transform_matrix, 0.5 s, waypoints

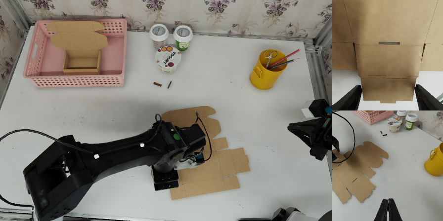R 249 -340 179, 53 63 -57, 76 -65 -1, 0. L 171 10 34, -2 9 -100, -98 -18 1, 76. Camera -24 -2 842, 44 0 -90, -1 -100 0
right matrix: 0.378 0.758 0.532 0.249 0.424 -0.653 0.628 -0.340 0.823 -0.012 -0.568 0.179; gripper: 0.000
left matrix: 0.176 -0.984 -0.024 0.171 -0.980 -0.178 0.087 0.010 -0.090 0.009 -0.996 0.034; gripper: 0.076

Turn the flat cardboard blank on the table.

right matrix: 0.378 0.758 0.532 0.249 0.423 -0.652 0.629 -0.339 0.823 -0.012 -0.567 0.179
left matrix: -0.002 -1.000 -0.002 0.174 -0.993 0.002 0.120 -0.005 -0.120 0.002 -0.993 0.029; gripper: 0.087
